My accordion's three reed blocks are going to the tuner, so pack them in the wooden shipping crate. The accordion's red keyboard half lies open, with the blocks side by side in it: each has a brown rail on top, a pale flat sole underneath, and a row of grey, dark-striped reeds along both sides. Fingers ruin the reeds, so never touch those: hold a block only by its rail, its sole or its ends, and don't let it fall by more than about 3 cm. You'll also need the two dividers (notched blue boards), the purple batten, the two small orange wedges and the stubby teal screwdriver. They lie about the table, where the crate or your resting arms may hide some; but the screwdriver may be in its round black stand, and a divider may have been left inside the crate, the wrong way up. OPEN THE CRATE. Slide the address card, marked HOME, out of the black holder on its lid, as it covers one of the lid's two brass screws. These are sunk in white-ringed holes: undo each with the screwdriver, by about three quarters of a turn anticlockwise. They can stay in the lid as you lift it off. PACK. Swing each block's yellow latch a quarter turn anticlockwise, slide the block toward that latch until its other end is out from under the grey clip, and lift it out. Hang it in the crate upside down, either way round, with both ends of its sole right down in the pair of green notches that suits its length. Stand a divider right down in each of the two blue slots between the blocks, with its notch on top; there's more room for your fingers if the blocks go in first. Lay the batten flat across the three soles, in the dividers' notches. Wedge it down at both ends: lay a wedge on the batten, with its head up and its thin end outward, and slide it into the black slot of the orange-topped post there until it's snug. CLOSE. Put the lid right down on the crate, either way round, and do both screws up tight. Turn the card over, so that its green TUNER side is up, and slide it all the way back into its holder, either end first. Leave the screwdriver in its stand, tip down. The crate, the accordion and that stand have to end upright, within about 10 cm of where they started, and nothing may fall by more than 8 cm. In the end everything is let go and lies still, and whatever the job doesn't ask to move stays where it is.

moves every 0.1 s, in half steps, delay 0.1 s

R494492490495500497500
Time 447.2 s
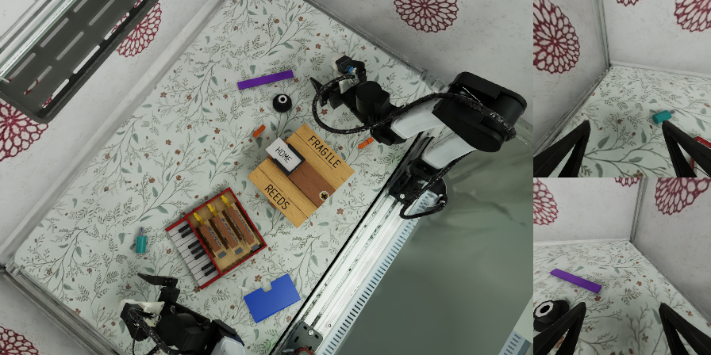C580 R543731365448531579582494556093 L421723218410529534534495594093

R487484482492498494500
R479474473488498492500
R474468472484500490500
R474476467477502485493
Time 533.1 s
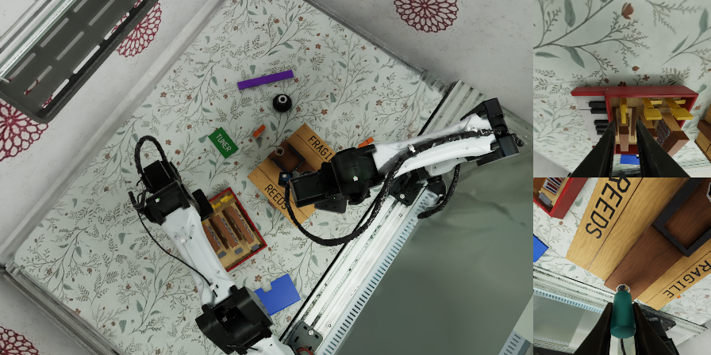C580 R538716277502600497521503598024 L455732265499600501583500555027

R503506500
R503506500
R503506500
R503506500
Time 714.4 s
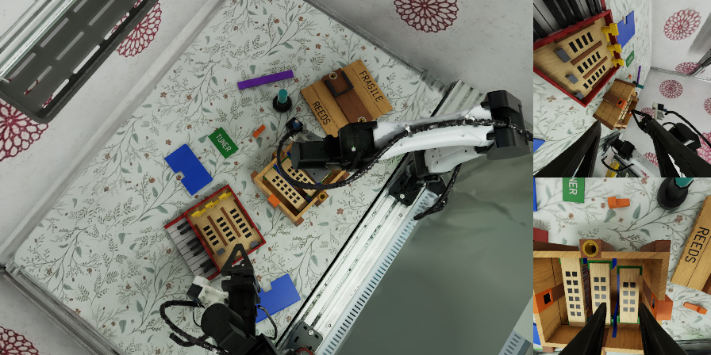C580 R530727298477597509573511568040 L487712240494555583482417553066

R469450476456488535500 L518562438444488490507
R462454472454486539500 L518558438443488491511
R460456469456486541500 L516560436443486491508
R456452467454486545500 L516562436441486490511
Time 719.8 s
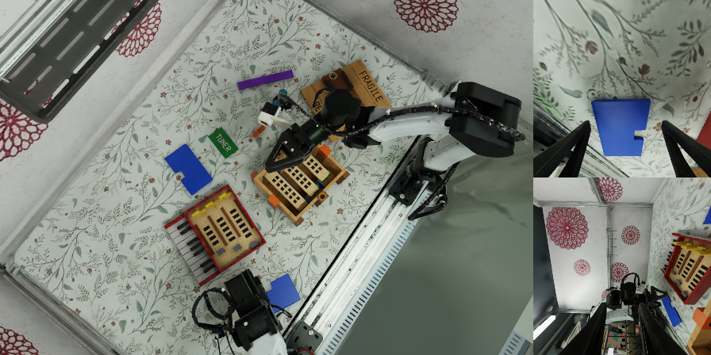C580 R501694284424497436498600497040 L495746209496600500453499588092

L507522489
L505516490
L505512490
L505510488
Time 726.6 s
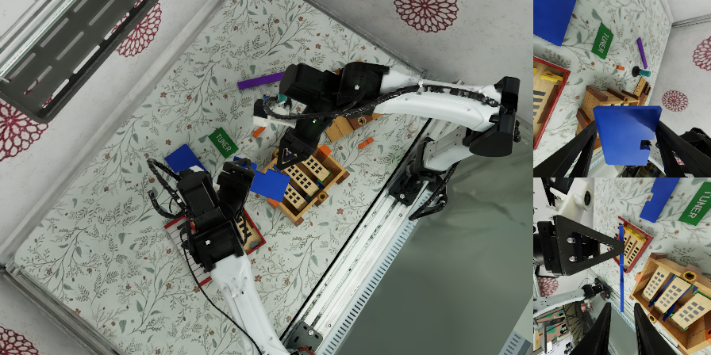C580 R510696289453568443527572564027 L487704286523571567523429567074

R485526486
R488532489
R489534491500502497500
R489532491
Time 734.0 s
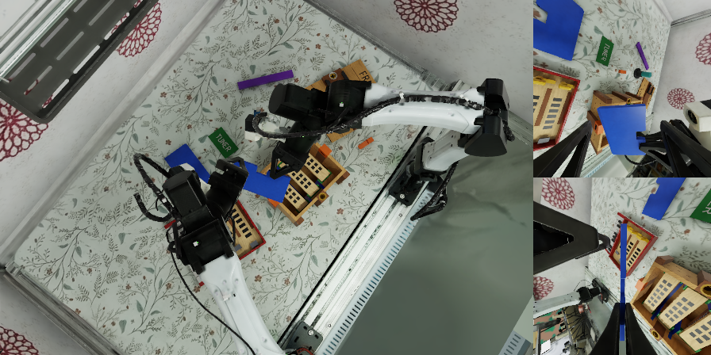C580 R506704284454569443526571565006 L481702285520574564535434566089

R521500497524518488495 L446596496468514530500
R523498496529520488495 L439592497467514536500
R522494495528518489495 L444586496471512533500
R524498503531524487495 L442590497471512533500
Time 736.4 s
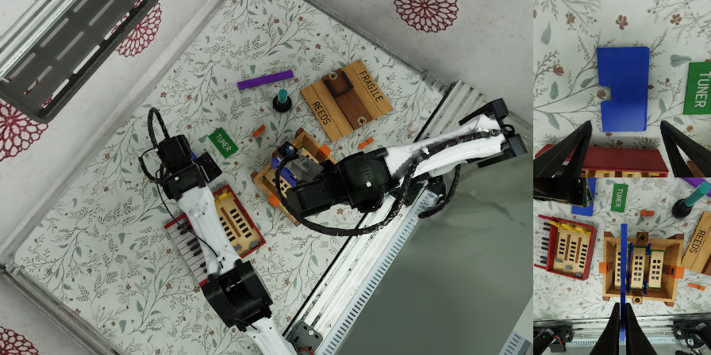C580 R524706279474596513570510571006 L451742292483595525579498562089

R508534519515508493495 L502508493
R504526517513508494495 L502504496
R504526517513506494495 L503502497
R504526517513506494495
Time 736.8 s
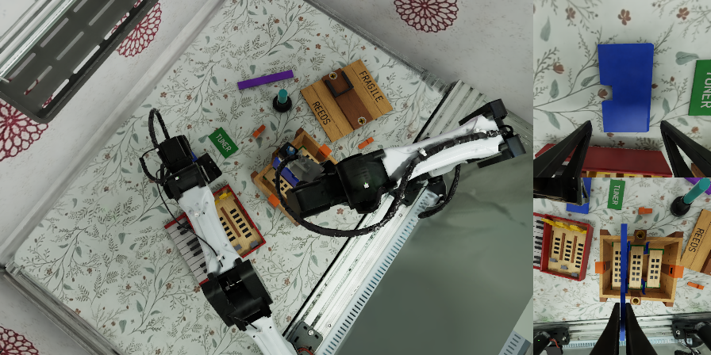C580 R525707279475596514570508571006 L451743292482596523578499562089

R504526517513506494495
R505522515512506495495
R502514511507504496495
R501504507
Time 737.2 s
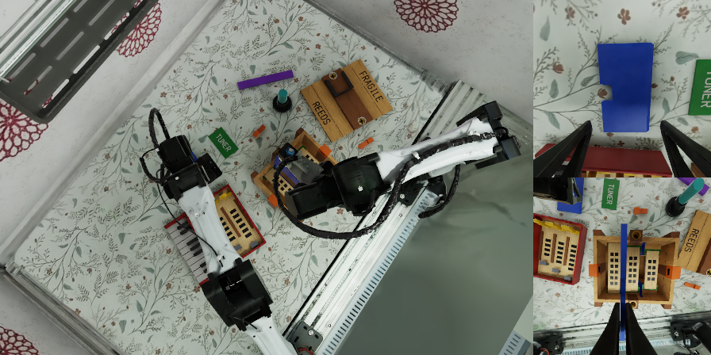C580 R525710280478596518571503570006 L451743291483596523578499562089

hold
hold
hold
hold
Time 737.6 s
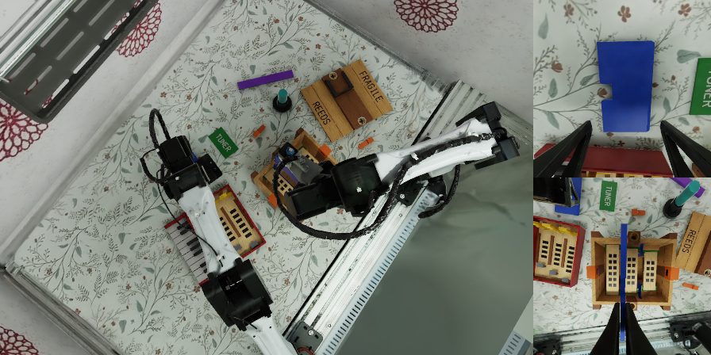C580 R525711281478595520572502569006 L451743291483596523578499562089

R500504500 L500512503
R500508500500502500495 L498522504
R499508498 L498526507
R499510498 L496528511
R499510498 L495526512
R499510498 L495522512
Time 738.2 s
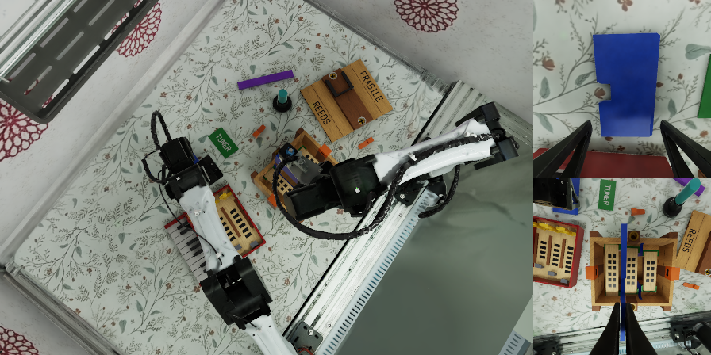C580 R525712281478595520573502569006 L451746291483596522578500562089

R499510498 L496514511
R499510498 L495508510
R500508497 L497504508
R502504496 L497502508
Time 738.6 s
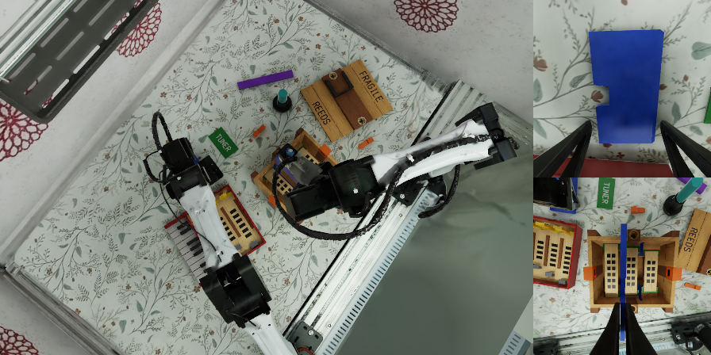C580 R525713281479596520573502569006 L451748291483596522578499562089

R502500493 L497502508
R503498492 L497502508
R503500492 L497502505
R505498493 L497502505
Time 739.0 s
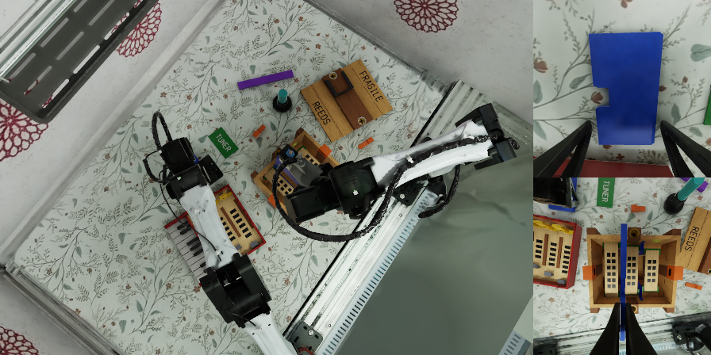C580 R526714281479596520573502569006 L451748292483596522578499562089

R505498496 L498500504
R505498496
R503498497
R503496497
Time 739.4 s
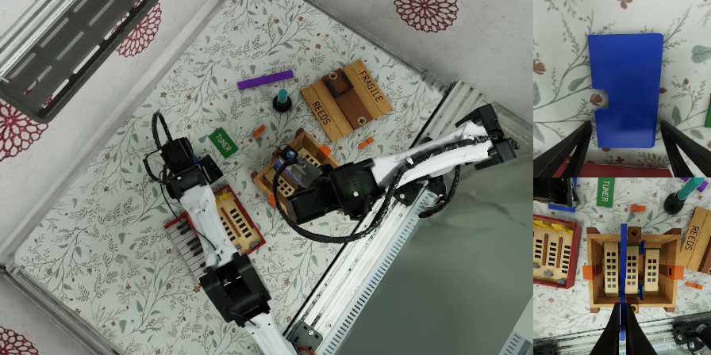C580 R526714280478595521573502568006 L451749292483596523578499562089

R503496497
R503496497
R503496497
R503496497
R503496497
R503496497
R503496497
R503498497
hold
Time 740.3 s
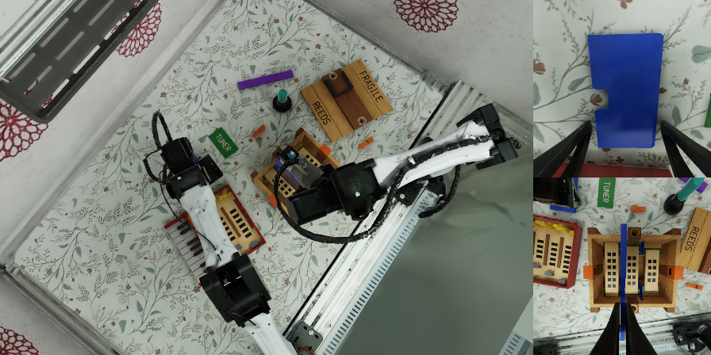C580 R526714280477595521573502569006 L451749292483596523578499562089

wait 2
R500502497
R499504498496500495495
R500506500495500494495
R497506500492500494495
R496508498491498492495
R494510500491498492495
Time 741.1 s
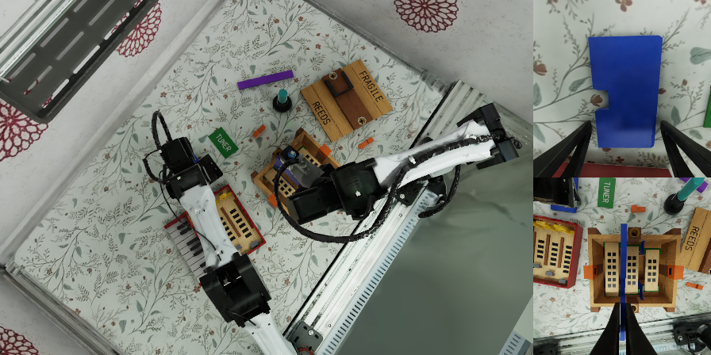C580 R526714280478595520573503568006 L451749292483596523578499562089

R494512500492498491495
R493512498491496489495
R493516498492496491495
R493518498495496491495
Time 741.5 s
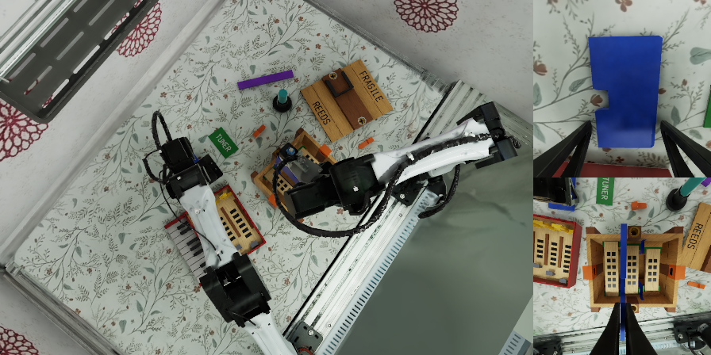C580 R526714281479596517573504568006 L451749292483596523578499562089

R493520498496496493495
R492524499498496494495
R492524499498498494495
R496524501499498493495
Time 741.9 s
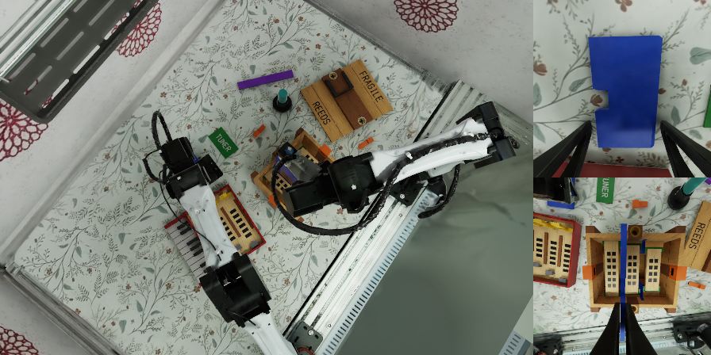C580 R525715281480597516573504568006 L451749292483596523578499562089

R497520500499498493495
R497520500499498493495
R497520500498498491495
R497520500498498491495
R497516500499498493495
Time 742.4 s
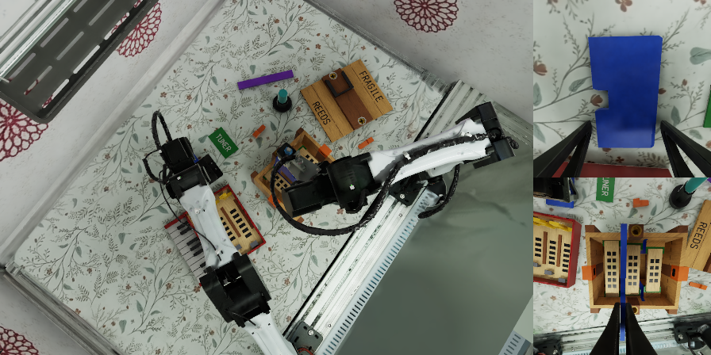C580 R525716281481597516573504568006 L451749292483596523578499562089

R499508498
hold
hold
hold
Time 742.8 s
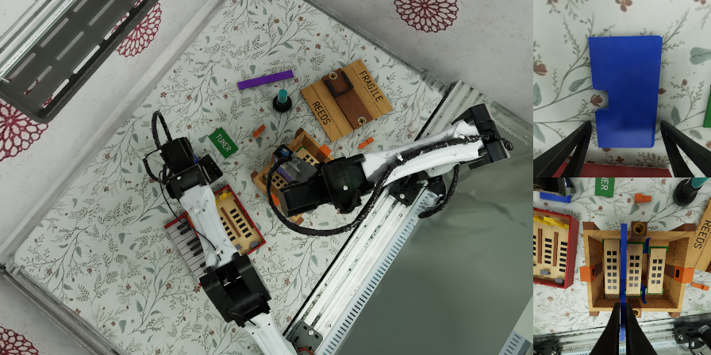C580 R525717281482597515572503569006 L451749292483596523578499562089

R501504502
R502510506
R504512505
R504512505
R503508503
R503506503
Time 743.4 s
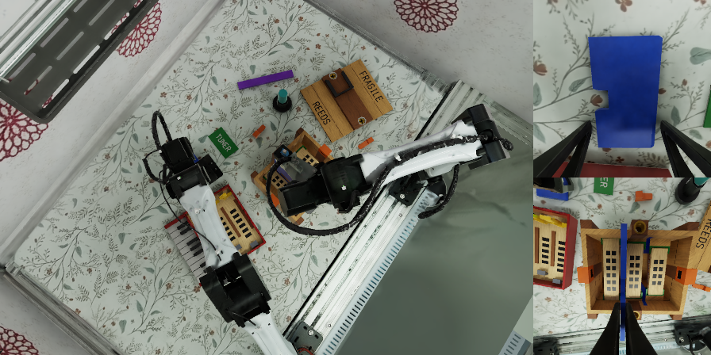C580 R525719281483597514572503569006 L451749292483596523578499562089

R503508503
R503510503
R503512503
R503512503
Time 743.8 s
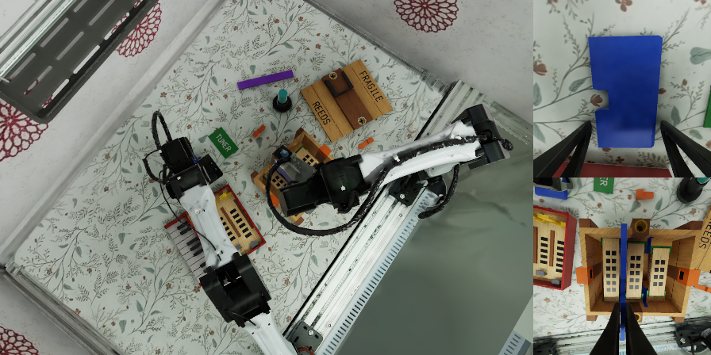C580 R525720281483597514572503569006 L451749292483596523578499562089

R503514503
R501510502
R501506502
hold
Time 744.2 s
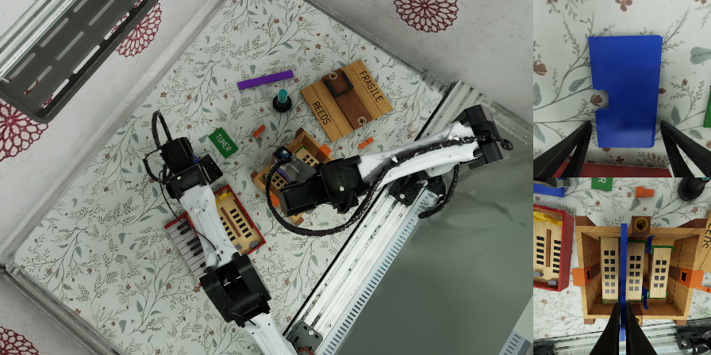C580 R525722281483597514572502569006 L451749292483596523578499562089

hold
hold
hold
hold
hold
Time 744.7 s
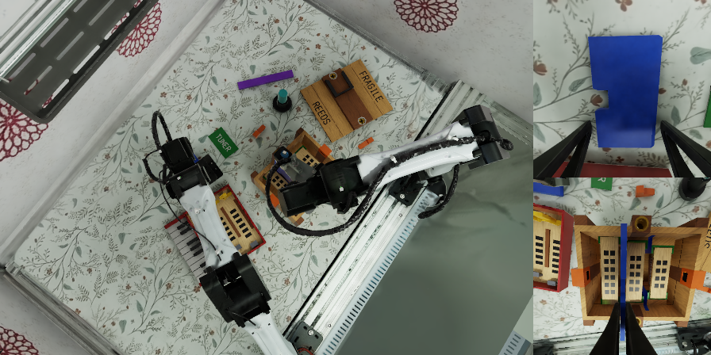C580 R525722281483597514572503569006 L451749292483596523578499562089

hold
R501504502
R498512501
R498522501
R498528501
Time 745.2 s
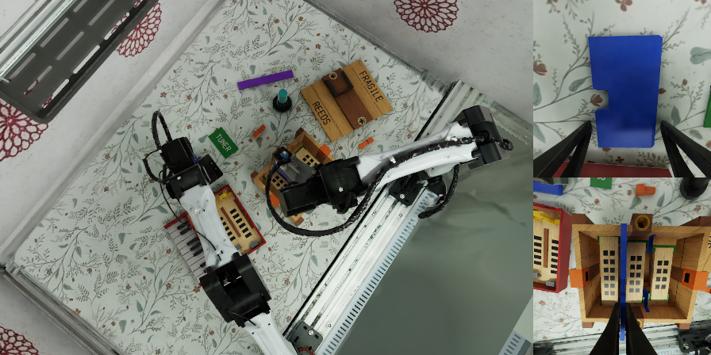C580 R525724281483597514572503569006 L451749292483596523578499562089

R498532501
R498532501
R498524501
R498522501
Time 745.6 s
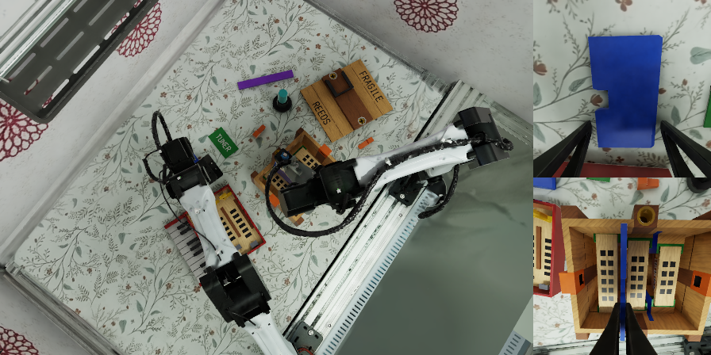C580 R525728281482597514572503569006 L451749292483596523578499562089

R498524501
R498526501
R497520503
R497520503
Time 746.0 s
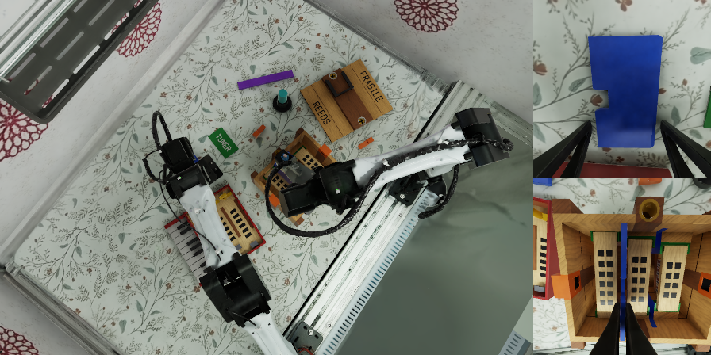C580 R525731281482597514572504569006 L451749292483596523578499562089

R497522503
R498524501
R497524503
R497518503
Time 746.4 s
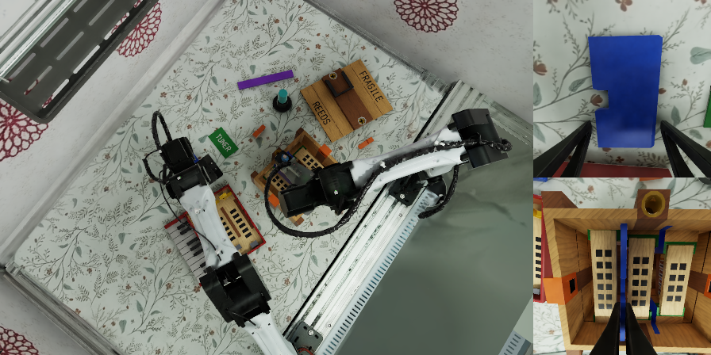C580 R525733281482597514572504569006 L451749292483596523578499562089

R497514503
R497510503
R500508503
R500508503
R500508503
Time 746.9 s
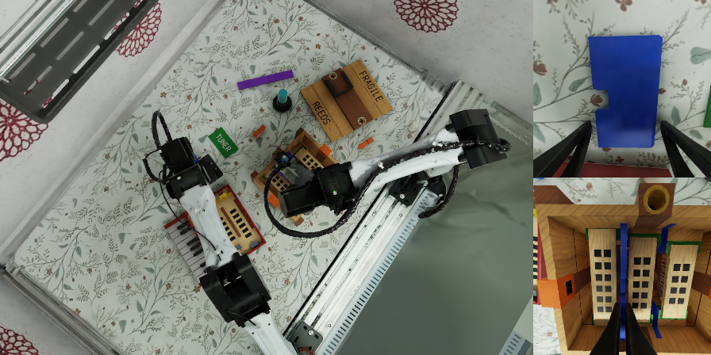C580 R525734281482597514572504569006 L451749292483596523578499562089

R498506504
R498504504
R500504503
R498504501
R498504501
R498504501
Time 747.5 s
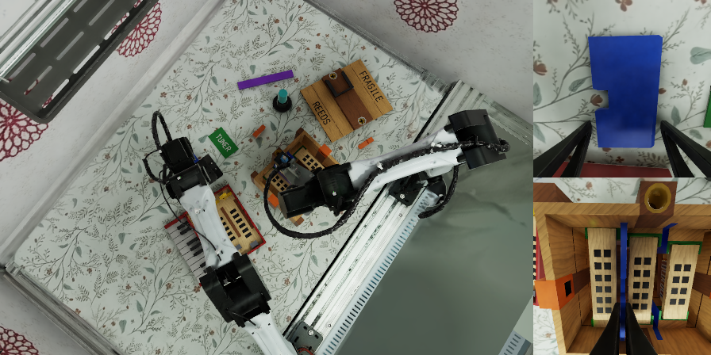C580 R525734281482597514572503569006 L451749292483596523578499562089

hold
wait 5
R501504502502502499515 L500500500500500500478
R500504500502500499515 L500500500500500500478
R500502500502500499512 L500500500500500500487
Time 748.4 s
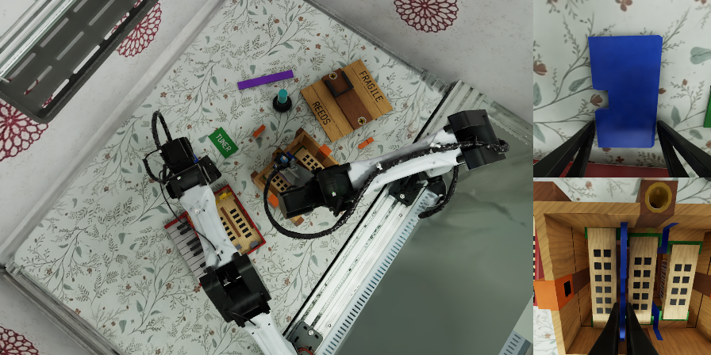C580 R525735281483597515572502569013 L451749292483596523578499562077

L500500500500500500493
L500500500500500500493
L500500500500500500493
R498478501 L500486500
R498458501 L500474500
R498422504495492504500 L505448503502506506490
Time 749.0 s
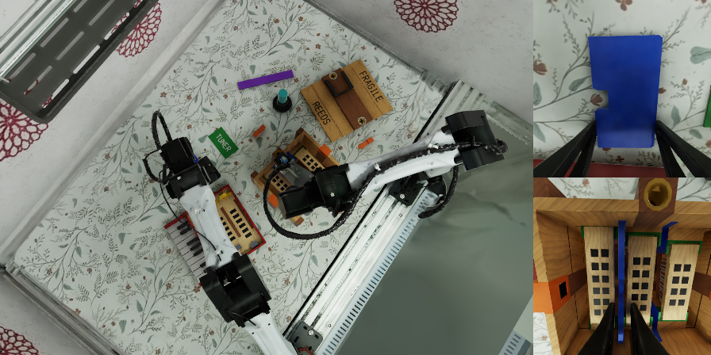C580 R526735281484598515572501569019 L451748292483596523578499562074

R501390507492482507500 L511426509506512510490
R509378513488470510500 L519424513510522518490
R519372516485460513500 L522416523516532525490
R520398511485462510500 L518420524518530527490
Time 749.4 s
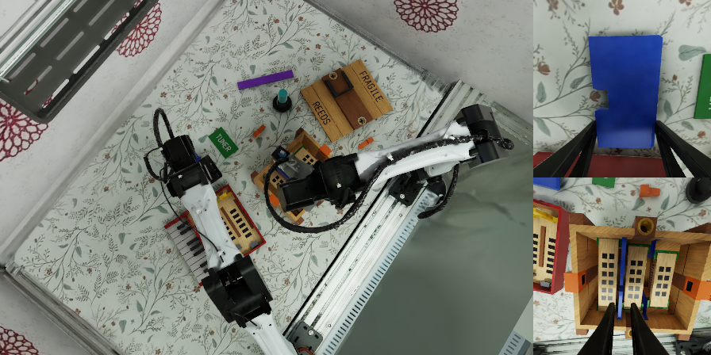C580 R525723283481597512567504574019 L453745292483596523581500558074

R519404507484458509507 L513426528520532530490
R517404504482454510507 L510434531522532531490
R515410503484458511500 L507444523519528528490
R517400501482456516500 L509436529522530531490
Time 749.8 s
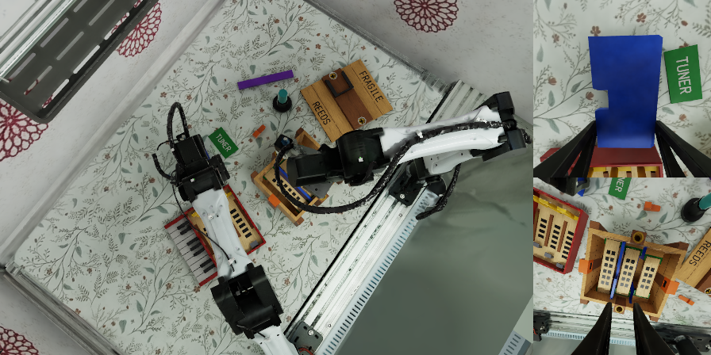C580 R527712287478598503554509584026 L457740294479593531589505546074

R518394500482452516500 L510430533526534533490
R517406498483458514500 L509432529525530532490
R520400499482454516500 L512426532526532533490
R527398498480450514500 L513424534527534535490
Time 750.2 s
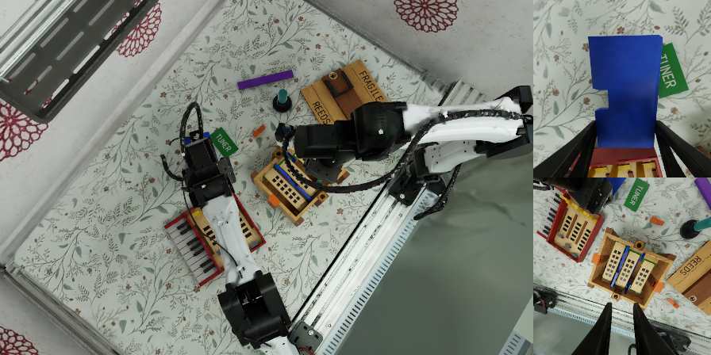C580 R528701291475597493539516591026 L460737296475589539594512533074

R523406496483458514500 L511430528526530530490
R522418492485460513500 L515426530529532533490
R524436488484462509500 L518422530531536536490
R518452487487470506500 L523420530532542541490
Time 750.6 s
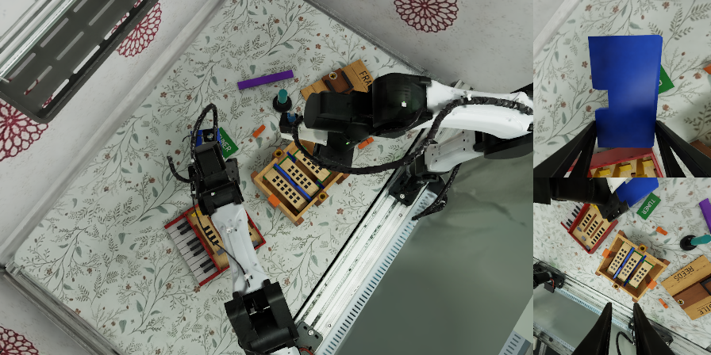C580 R529689293472595484522523595026 L464734297473583548596519519074

R514464485490480506500 L527414532535544541490
R511476480490486506500 L529412533536546543490
R508478482491490508500 L530410532538546541490
R503476485492492509500 L534410531538548541490
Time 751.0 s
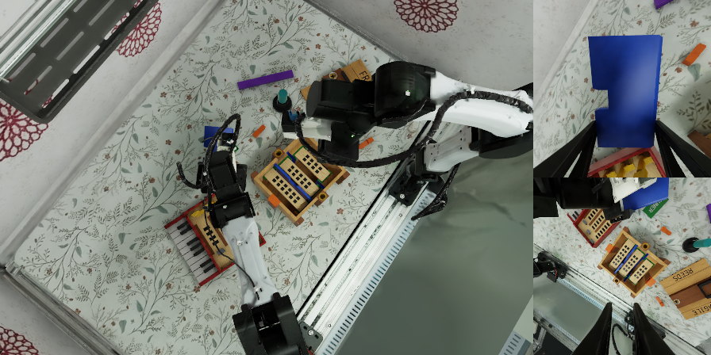C580 R531687294475595479515525596026 L468731297473576560595533502074

R501476486492494509500 L538410528539548540490
R501478489494496508500 L541408526539550540490
R502480493497498508500 L542408525539550540490
R505486496497498505500 L545408522539550540490
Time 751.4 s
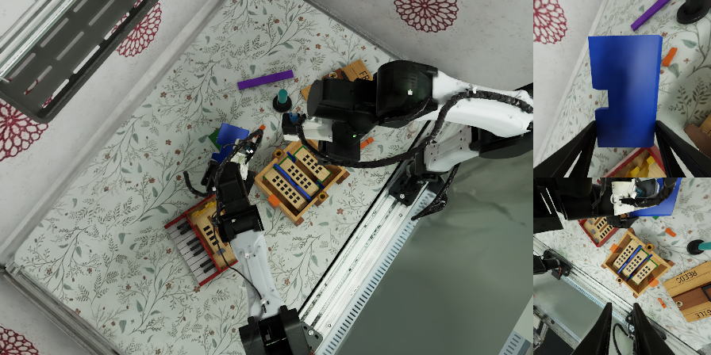C580 R531685292474593476512528595026 L473727298477566571588546485074

R504490499 L548408519539550540490
R501494502 L551410514541550539490
L552410511542550540490
L553410507542550540490
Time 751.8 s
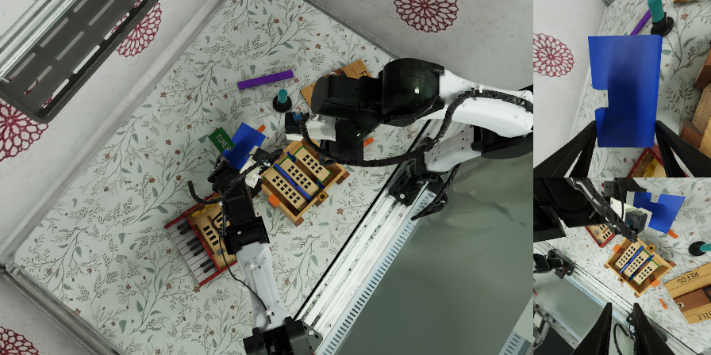C580 R531684291472593475511529595026 L479723297486557581575559471074

L555410506542550540490
L559412502541552539490
L561416498540552537490
L564418492538552538490
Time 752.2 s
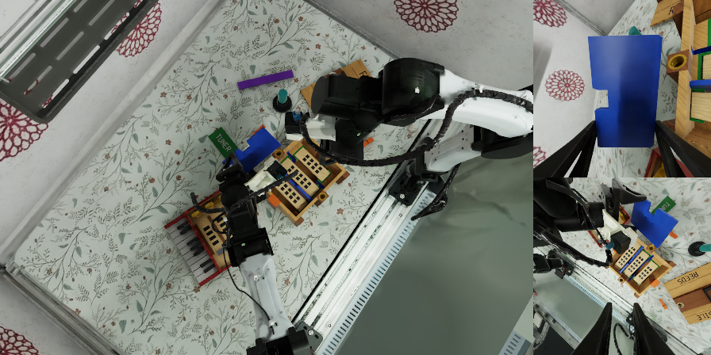C580 R531684292472593475511529595026 L485718296497547588558572464074

L565422487538552538490
L565422484538552538490
L564422482541552539490
L564424477541552539490
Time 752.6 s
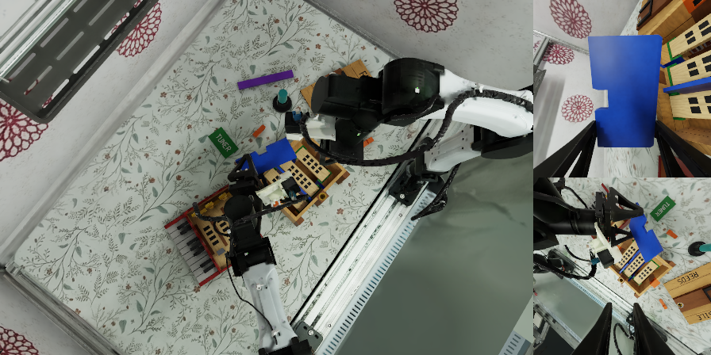C580 R531684292472593475511529595026 L493715294511540591539582459074

L563428472540552537490
L560432472538548536490
L556434473536546533490
R496514498 L549442477532538528490
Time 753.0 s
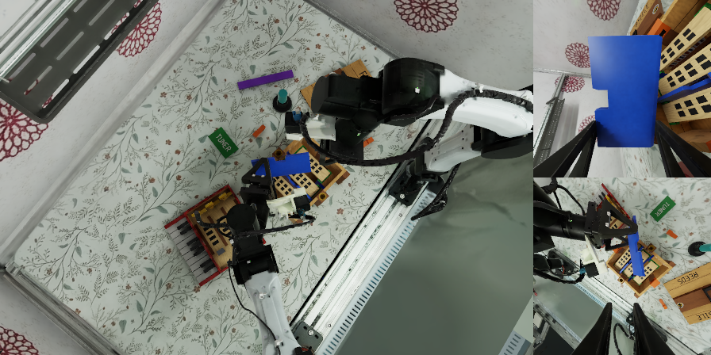C580 R531684292472593475511529595026 L501711291527534590518590461074

R493524495500502497500 L540448479528532523490
R491532492 L533454480524524519490
R491532492502502496500 L527460482523520515490
R489528493 L521464485519514510490
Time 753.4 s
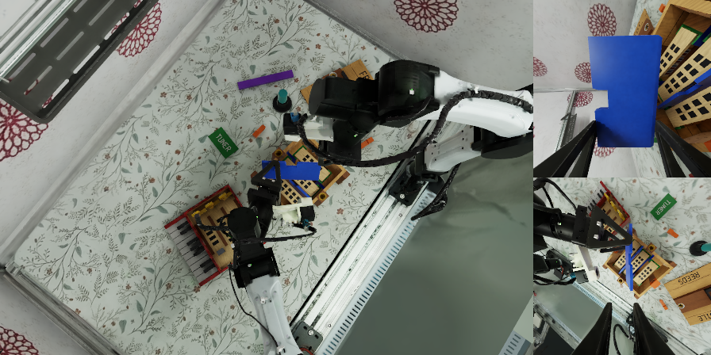C580 R531686292473593474511529595026 L506708289536530588505594466074

R489524493 L515466487516510507490
R490528495503502497500 L512464490516508507490
R492528497 L511464491517508504490
R492528497502502496500 L511466491517506504490
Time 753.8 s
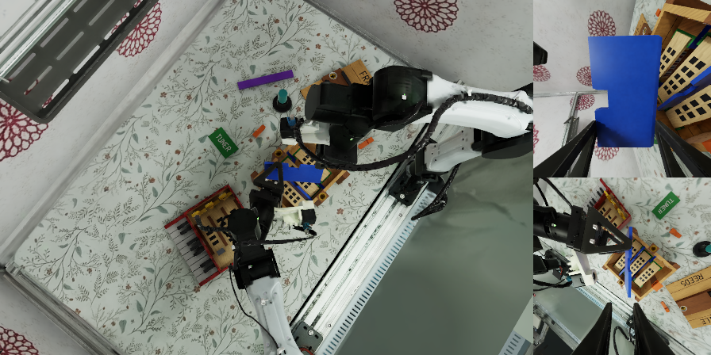C580 R529688291474593474511529595026 L507707288538530588502594467074

R493524498 L509466492514506504490
R495520497 L506470495514504504490
R496520498 L504476499511504504490
R497520497 L503490500506502500490
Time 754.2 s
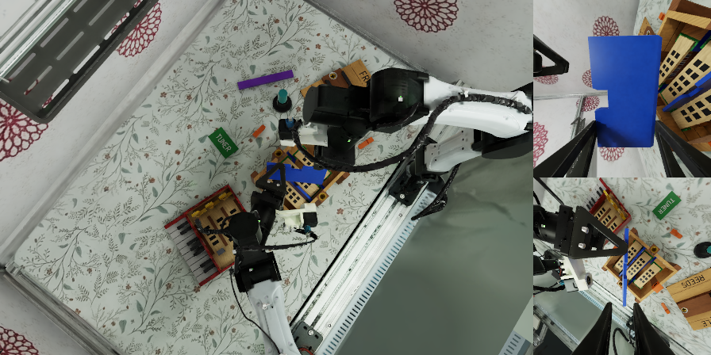C580 R529690290473593474511529595026 L508704287540526588500596472074

R497518497
R497516497 L499504498
R499514498 L497506500
R498510501 L497504500
